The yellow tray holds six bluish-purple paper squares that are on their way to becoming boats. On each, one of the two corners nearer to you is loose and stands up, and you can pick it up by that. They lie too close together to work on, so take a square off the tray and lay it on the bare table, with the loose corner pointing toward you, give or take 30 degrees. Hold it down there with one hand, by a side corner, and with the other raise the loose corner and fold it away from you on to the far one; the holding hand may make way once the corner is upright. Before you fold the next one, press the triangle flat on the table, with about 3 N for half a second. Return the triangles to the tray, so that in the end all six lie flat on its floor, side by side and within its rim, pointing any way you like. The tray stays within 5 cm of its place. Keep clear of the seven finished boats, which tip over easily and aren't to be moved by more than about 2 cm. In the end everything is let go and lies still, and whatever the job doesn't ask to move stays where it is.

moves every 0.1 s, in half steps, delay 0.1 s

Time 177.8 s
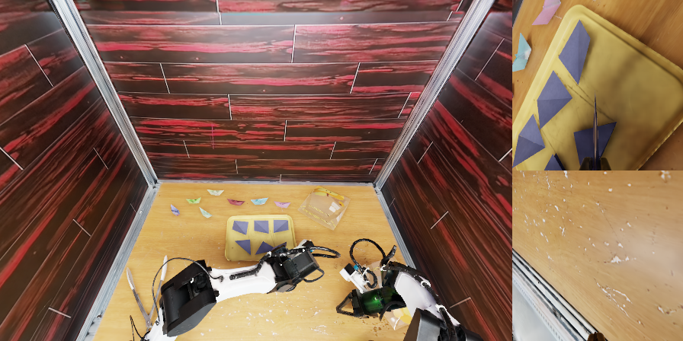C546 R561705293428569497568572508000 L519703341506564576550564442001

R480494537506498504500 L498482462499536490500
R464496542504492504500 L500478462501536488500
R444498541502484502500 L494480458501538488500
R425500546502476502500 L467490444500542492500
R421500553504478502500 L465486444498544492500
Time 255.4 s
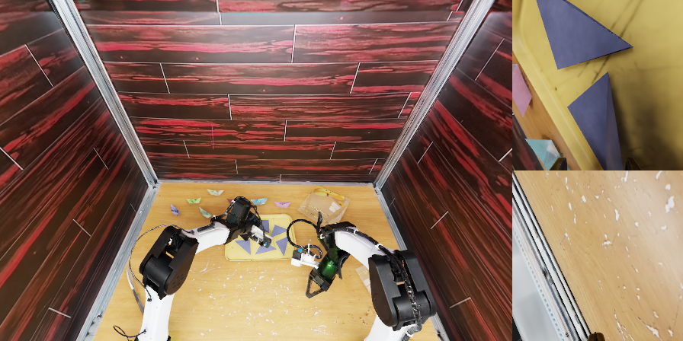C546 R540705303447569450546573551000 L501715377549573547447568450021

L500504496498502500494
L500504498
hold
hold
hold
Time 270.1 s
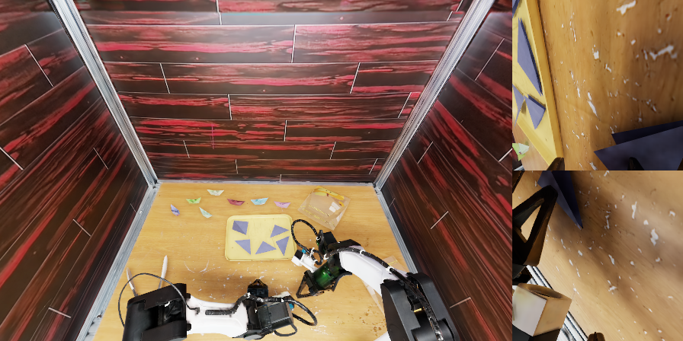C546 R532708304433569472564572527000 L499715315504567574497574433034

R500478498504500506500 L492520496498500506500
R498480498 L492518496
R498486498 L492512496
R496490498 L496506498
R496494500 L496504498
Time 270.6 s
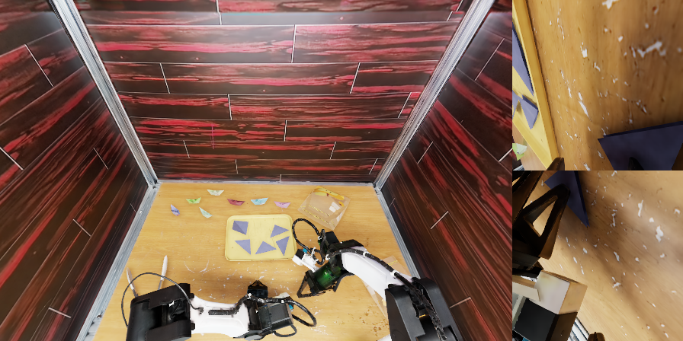C546 R533706304433569473563572528000 L498717315503567574496574433034

R496496502 L496504498
R498496504 L498504498
R498498504 L498504498
R498498504 L496504498
L498502498
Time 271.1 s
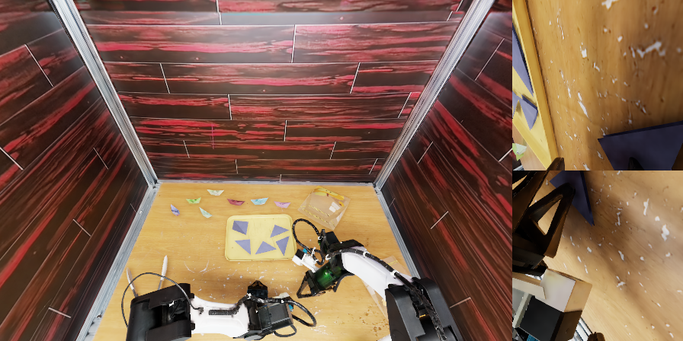C546 R532705304432568473562573528000 L498717315503567574496574433034

hold
hold
hold
hold
hold
hold
hold
L498504500
L498504500
hold
L498504500
hold
L498504498
L500504498
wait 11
L506476500500502492500
L512450501503502482500
L514444501487504481500
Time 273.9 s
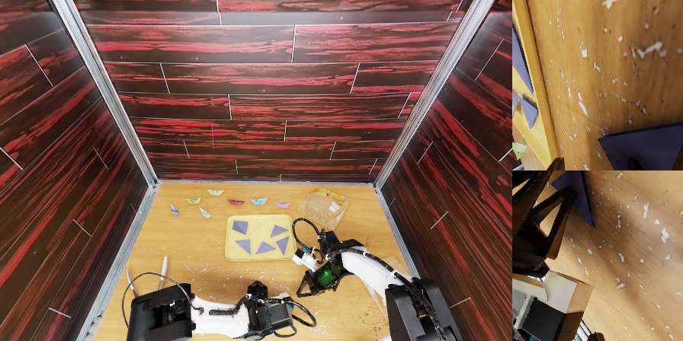C546 R532705304432568474562573528000 L498717315503567574496574433034

L518440503473508480500
L520446505461510482505
L522456505455514483505
L522472497451518485508
L520486491447520487506
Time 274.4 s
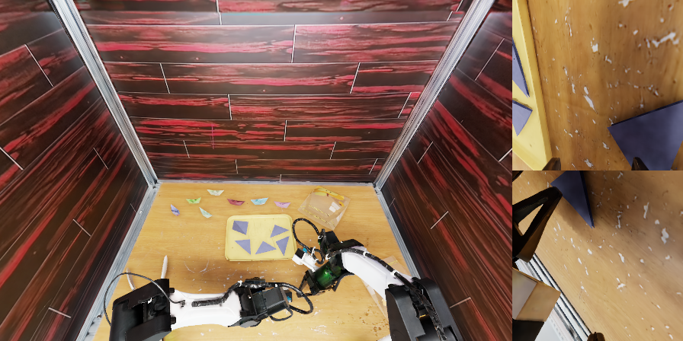C546 R532705304432568474562573528000 L498713316508580559500560420040

L521490489447520487509
L523490489447520487506
L527486490447522485509
L526484491447522485507
L521492487449520487513
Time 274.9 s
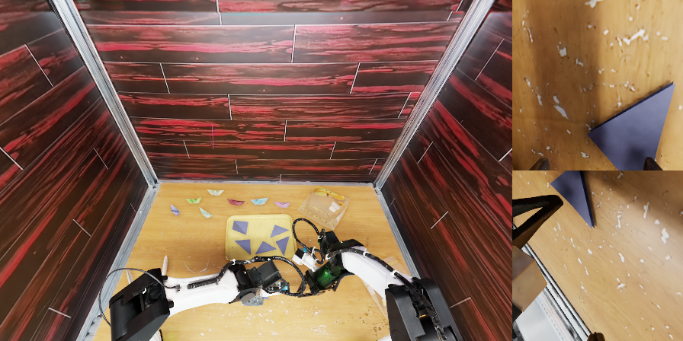C546 R532705304432568474562573528000 L497716316513595529497530405054

L519500485453520487509
L515504483465518490513
L513502485477514491509
L518490491489512491505
L522480501495508488500
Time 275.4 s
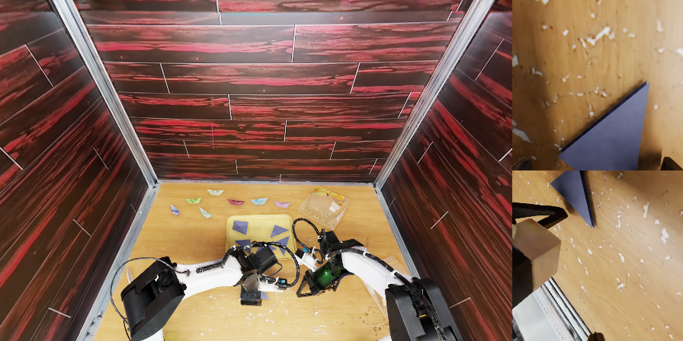C546 R532705304432568474562573528000 L497721314515599504492505400073

L520476505499506490500
L519476509501506490500
L519476511501506490500
L519476511501504490500
L515484509502504494500
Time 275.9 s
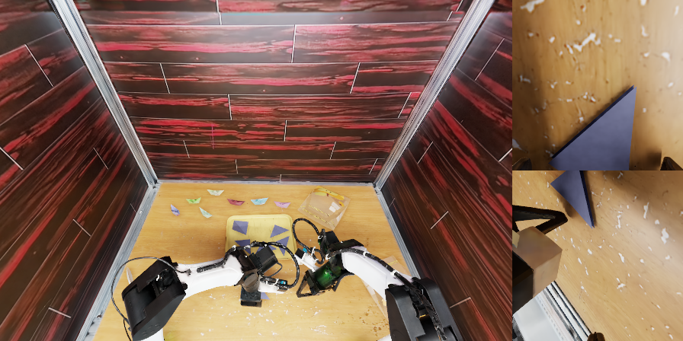C546 R532705304432568474562573528000 L498721313517599501490503401073

L508496504500502498500
L500508500
L498510498498500502500
L498514498496500504500
L496518496496500504500
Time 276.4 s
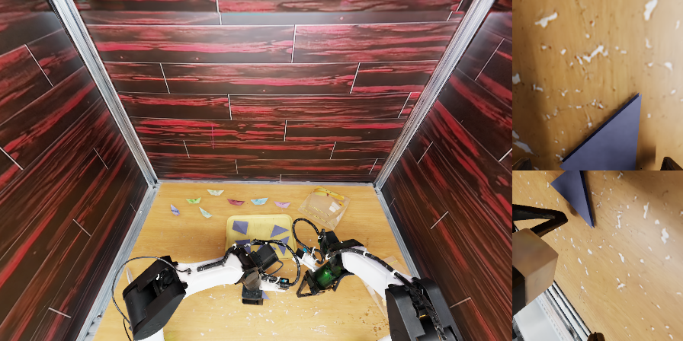C546 R532705304432568474562573528000 L499720314518598501489503401073

L496518496496500504500
L498512498
L498508500
L500504500
L500504500
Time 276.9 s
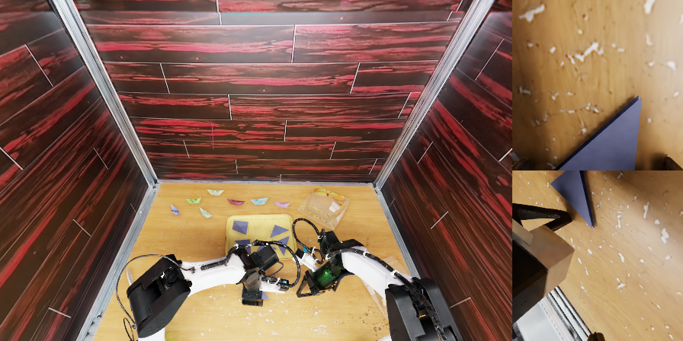C546 R532705304432568474562573528000 L499722313516599499489501401073

L498504500
L498504500
L500504500
L498504500
L498504500
L500504500
L500504500
L500504500
L500504500
L500504500
L500504500500500502465
L498504500500500502465
L498502504502500502481
L498502506504500502492
L498502506504500502492
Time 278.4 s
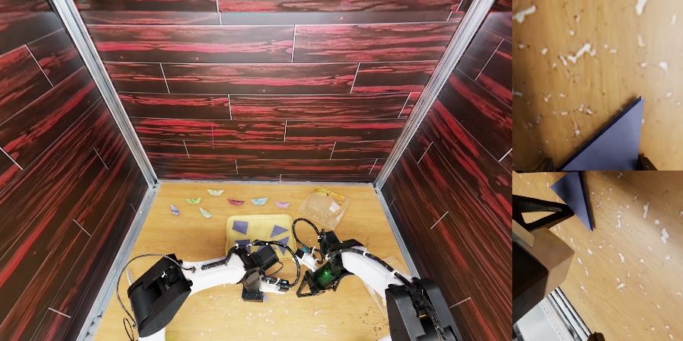C546 R532705304432568474562573528000 L499722312516599497489499401047

L498502506504500502492
L498502506
L496502506
L498502504
L498502504
L498502504
L498502504
L498502504
L498502504
L502486506506500498490
L507470510510500493490
L507470510510500493490
L505472510508500494490
L507472510508500494490
L506472508508500494490
L507472510508500494490
L507472510508500494490
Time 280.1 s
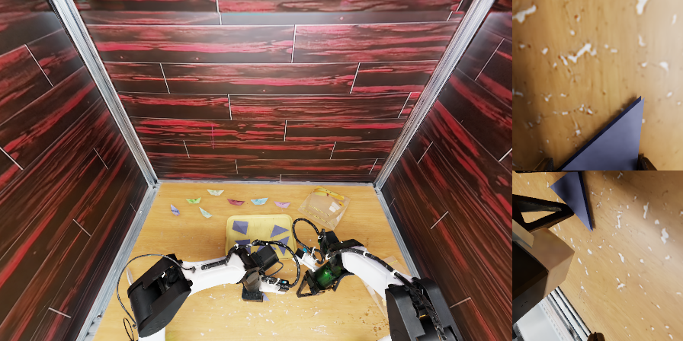C546 R532705304432568474562573528000 L499722313516599498489500401047

L506474506508500494490
L504480504504500494490
L504488500
hold
L500504496
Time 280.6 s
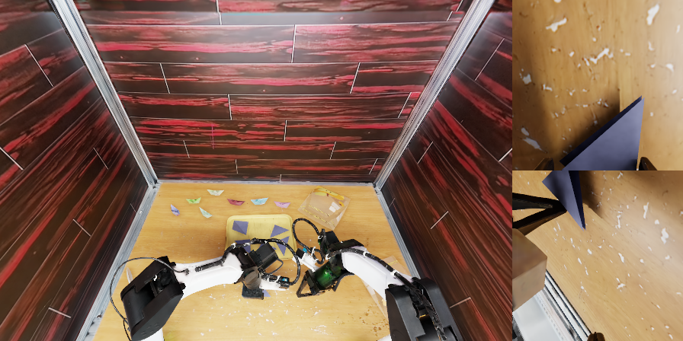C546 R532705304432568474562573528000 L500718315519598502489505401047

L498504496
L498504496
L500504496
L498504496
L498504496
L500502496
L498504496
L498502496
L498504498
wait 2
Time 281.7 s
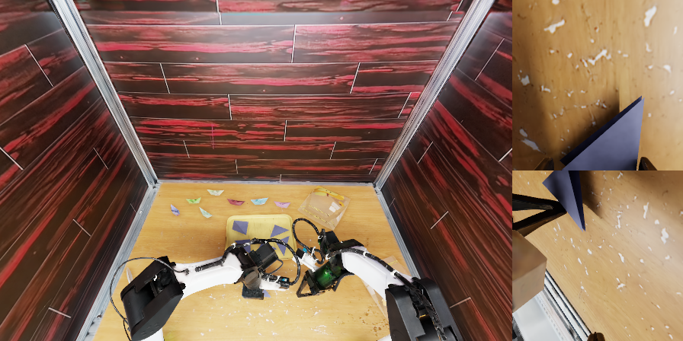C546 R532705304432568474562573528000 L500718314520598502489504401047

hold
L498492506500492502490
L497482514500484502490
L496456536502472502490
L499432558506460500490
L503436582506452500490
L499456590502446502490
L495482592498448504490
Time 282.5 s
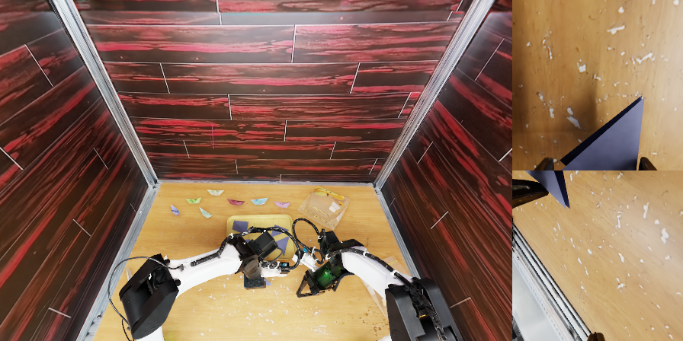C546 R532705304432568474562573528000 L500710322521598506506505400047

L493502593496448506490
L492508575498458506490
L496504576500460504490
L501500582502460502490
L503498580502462500490
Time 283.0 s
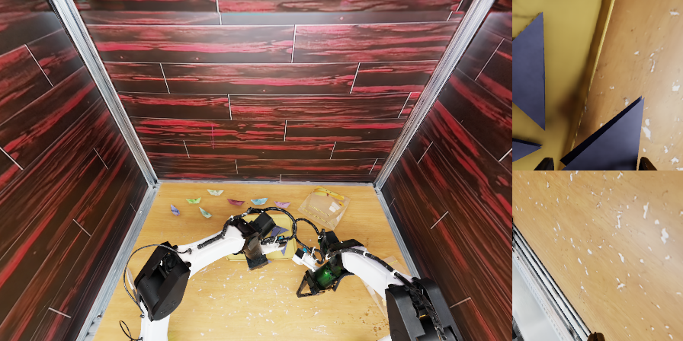C546 R532705304432568474562573528000 L500710338519598509532502405047

L501502584502460500490
L501502586500458500490
L502502576500464500490
L503504580500462500490
L501504580498460500490
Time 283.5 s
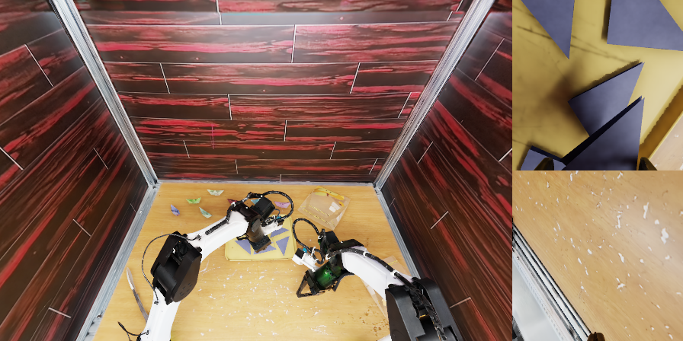C546 R532705304432568474562573528000 L501710354520597513552501415047

L502504572498464500490
L498516574498468502490
L494524570496474504490
L495524560496480506490
L491534549494486508490
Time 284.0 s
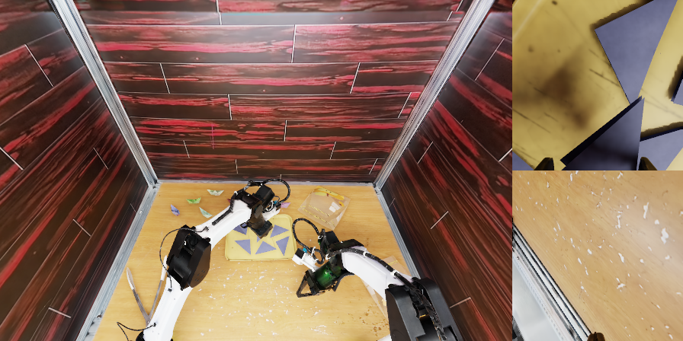C546 R532705304432568474562573528000 L503711368519597516566499425047

L488536535493490510490
L489532525492492508490
L491520517496494506490
L490506507498494506490
L494498506
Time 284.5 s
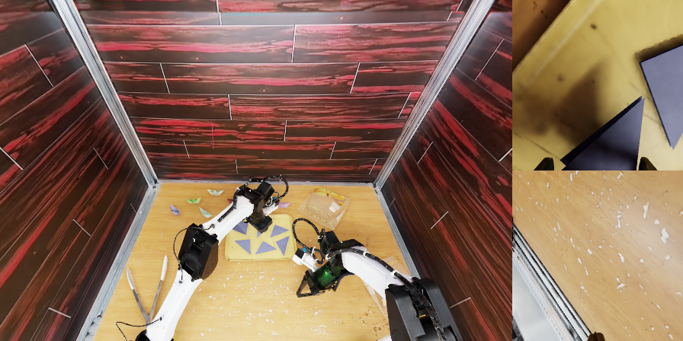C546 R532705304432568474562573528000 L502716374516598513569498428047

L498498508
L496502508
L496504506
L496504508
L498504508
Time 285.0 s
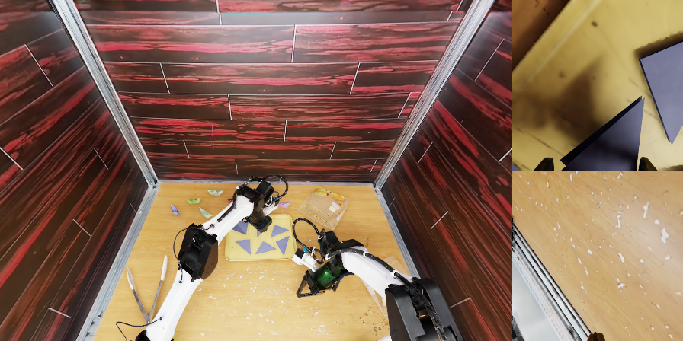C546 R532705304432568474562573528000 L502715374516598513570498428047

L496514506500496504490
L496524502496498504490
L494528498496500504490
L494526498496500504490
L494520498
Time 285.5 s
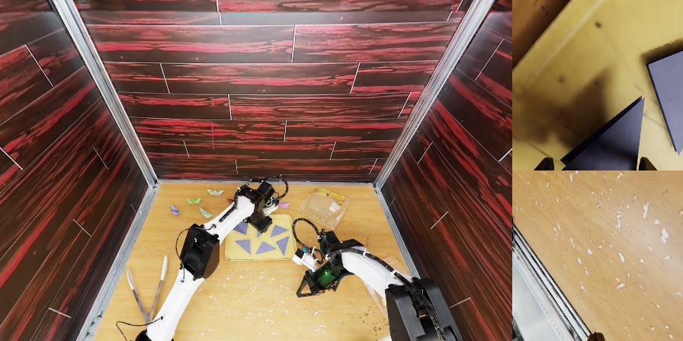C546 R532705304432568474562573528000 L502718375515598512570498429047

L494522498496500504490
L494528496496500504490
L494528496496500504490
L496518498
L496514500
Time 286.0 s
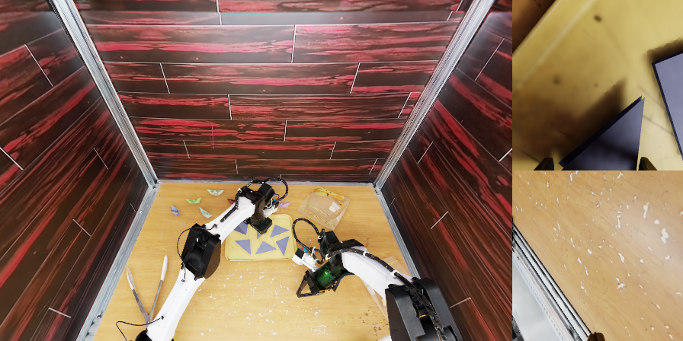C546 R532705304432568474562573528000 L502720374514598511570498429047

L496512500
L496512500
L496512500
L496510500
L496510500
L496508500
L496508498
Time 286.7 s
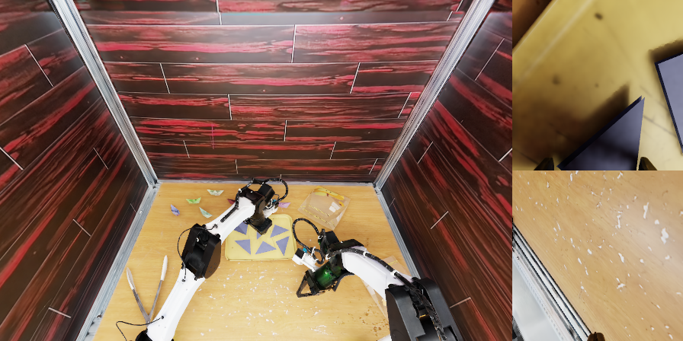C546 R532705304432568474562573528000 L502721374513599510571498429047

L498506498
hold
hold
hold
L498500500500500500515
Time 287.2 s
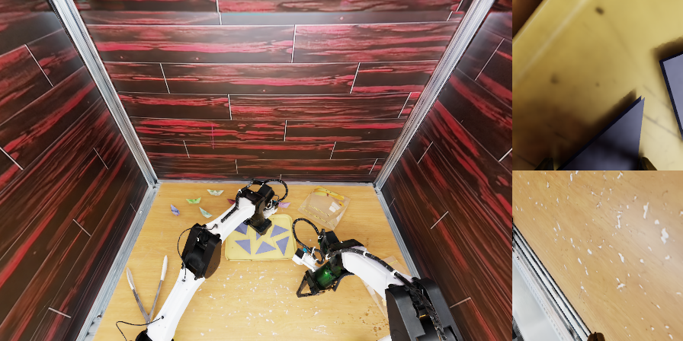C546 R532705304432568474562573528000 L502721374513599510571498429047

L498500500498500502515
L498500500498500502512
hold
hold
hold
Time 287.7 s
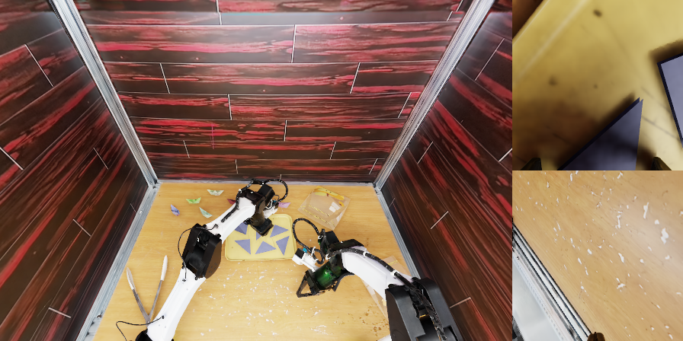C546 R532705304432568474562573528000 L502721374513599510571498429061

L502462504508500496500
L507424510514500491500
L509400512517500487500
L511374513523500483500
L499382510529512488500
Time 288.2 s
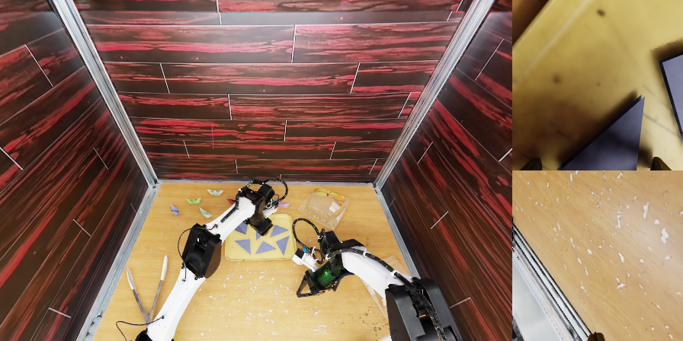C546 R532705304432568474562573528000 L502720375513599511571499429061

L486406507534526496500
L478434501536536502500
L478448505538544506500
L482444509540546504496
L485432515544548501500
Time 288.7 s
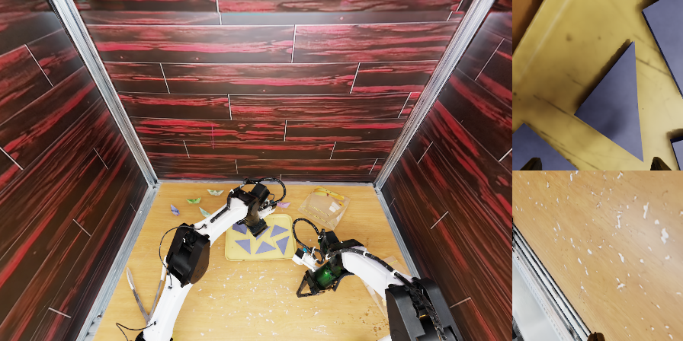C546 R532705304432568474562573528000 L495713371512597519559509420061

L487426517546550501495
L487426515546550501500
L487430515544550501495
L487436513544550503500
L487438511542552504495
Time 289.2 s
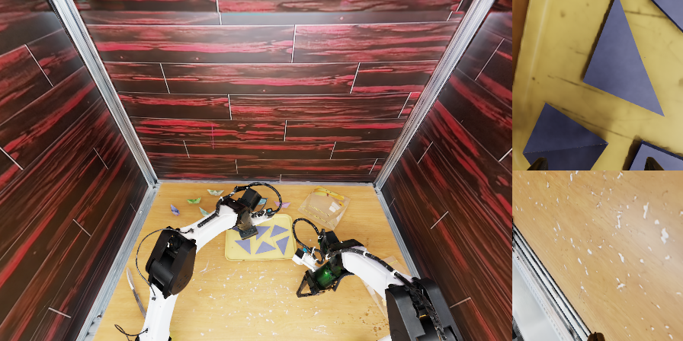C546 R532705304432568474562573528000 L489710370513594531533526409053

L488438509542552502500
L492438506542554500495
L494438504542554500500
L496438504542554500500
L496438504542554500500
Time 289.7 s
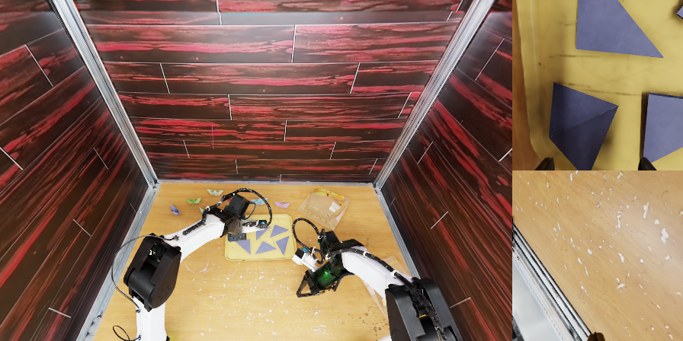C546 R532705304432568474562573528000 L482708368516590541504541409046

L496438504542554500494
L494438502542556500494
L496440502544556499494
L496440500544556499500
L496440498544556501500
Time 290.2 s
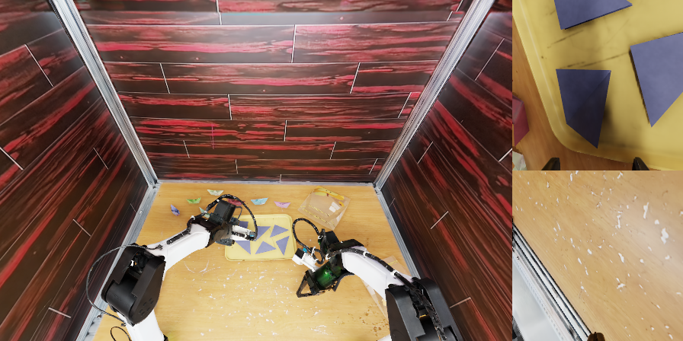C546 R532705304432568474562573528000 L475706366523584548475553419039

L498440498544556501500
L498440498544556501494
L498442496542558502494
L504452508540550502495
L513460517536542500500
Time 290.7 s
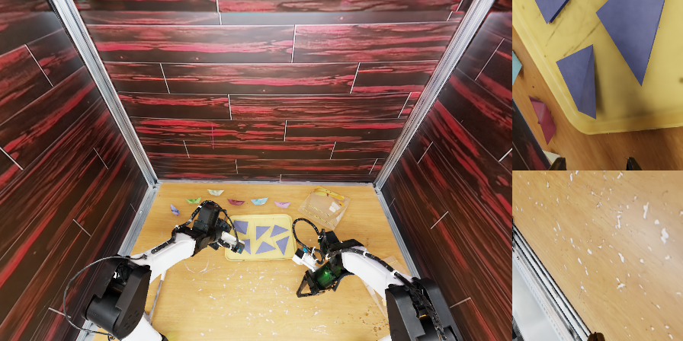C546 R532705304432568474562573528000 L469704364532578554451562439032

L521468519530534498500
L525476515522526497500
L524488507514518495500
L522496503508514496500
L522498501506510494500
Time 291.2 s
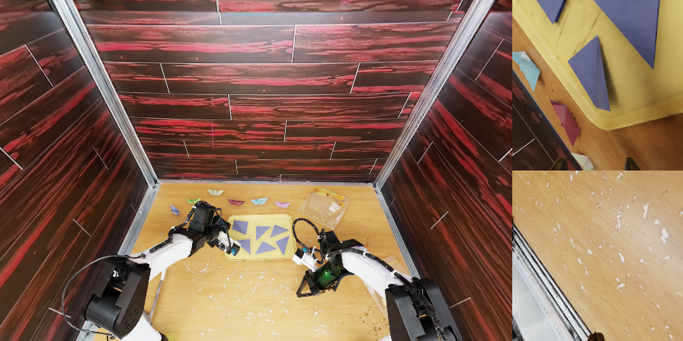C546 R532705304432568474562573528000 L469703367537574556442566452031

L522498499506510494500
L522492499506508492500
L522488499506508492500
L522484497508508492500
L520482497508508492500
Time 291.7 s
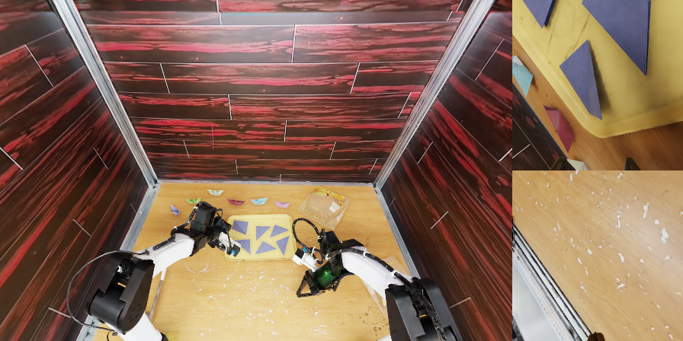C546 R532705304432568474562573528000 L469706367537575555441565452031

L520482497508508492500
L520482497506508492500
L518482497506508492500
L514484497506506494500
L508486500504504496500
